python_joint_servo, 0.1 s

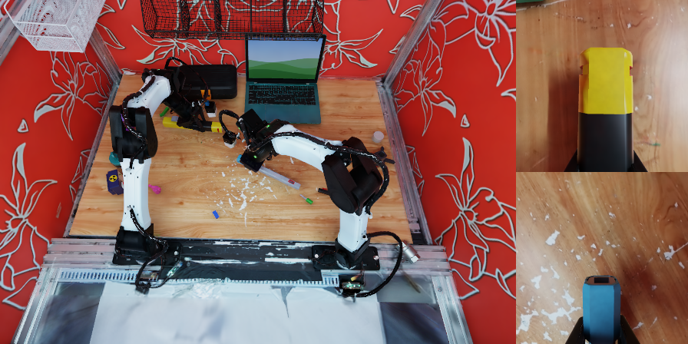R joints 44 109 79 -40 -6 -19, 297 2 63, 16 30 -94, 89 -45 1, 24. L joints -4 141 122 -72 30 92, 464 183 35, -5 -50 -87, -99 10 0, 33. Camera -154 -33 869, 46 0 -89, 2 -100 1
right.servo_j([0.765, 1.910, 1.381, -0.693, -0.107, -0.327])
right.gripper.move(0.024)
left.servo_j([-0.067, 2.469, 2.138, -1.258, 0.523, 1.610])
left.gripper.move(0.033)

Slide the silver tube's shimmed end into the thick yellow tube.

right.servo_j([0.685, 1.814, 1.360, -0.754, -0.092, -0.295])
right.gripper.move(0.019)
left.servo_j([-0.089, 2.232, 1.869, -1.035, 0.558, 1.621])
left.gripper.move(0.021)
